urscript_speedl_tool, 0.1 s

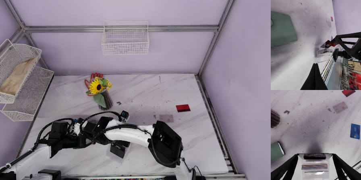R -67 766 336, 28 84 47, 88 -3 -47, 84. L -220 802 310, 79 55 26, 61 -77 -20, 0. Camera 882, 0 78 63, 100 0 0

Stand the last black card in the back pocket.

speedl(in_tool([-0.019, -0.002, 0.003, 0.01, 0.03, -0.01]), a=5) # right
rq_move(44) # right
speedl(in_tool([0.000, 0.000, 0.000, 0.00, 0.00, 0.00]), a=5) # left
rq_move(255) # left
